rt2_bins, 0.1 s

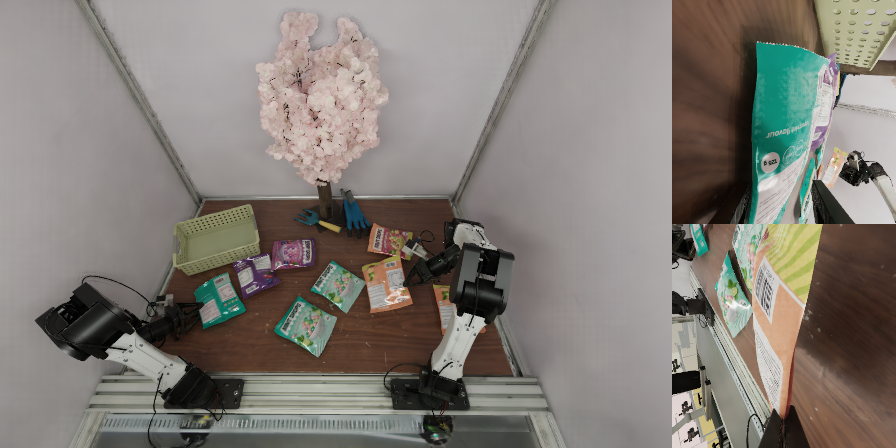R 279 -275 104, -21 75 -62, 29 -56 -78, 4. L 227 388 28, 66 -62 -42, 32 -27 91, 42. Camera -125 -71 871, 65 2 -76, 1 -100 -2

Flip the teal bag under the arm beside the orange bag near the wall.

0 128 128 128 128 128 128 255 128 128 129 127 127 128 255
